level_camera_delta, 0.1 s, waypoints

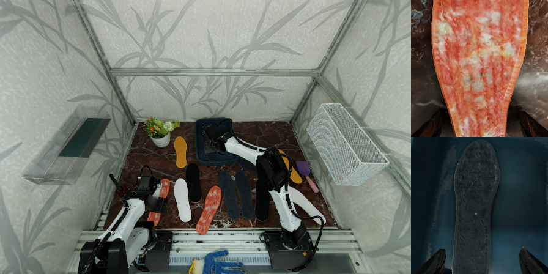R 48 797 590, -10 83 55, 98 -1 20, 78. L -244 864 270, 2 98 20, 99 0 -12, 80. Camera 878, 0 77 64, 100 0 0

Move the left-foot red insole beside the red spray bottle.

R515470455500501502501 L498504506501499500461
